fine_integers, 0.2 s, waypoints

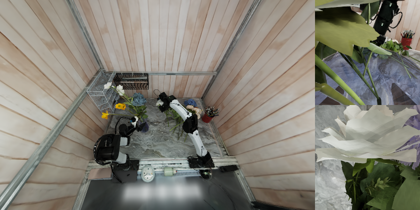R 466 -11 126, 28 18 -94, 54 -84 -1, 3. L 318 182 168, 66 -75 -1, -75 -66 2, 70. Camera -110 63 897, 64 -2 -77, -3 -100 1
46570,-1064,12583,-28847,-8357,-4876,266,31796,18219,16812,17239,-7701,16973,6968

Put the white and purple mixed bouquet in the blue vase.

46905,-708,15403,-28426,-8221,-5952,0,31780,18203,16813,17158,-7723,17061,2886
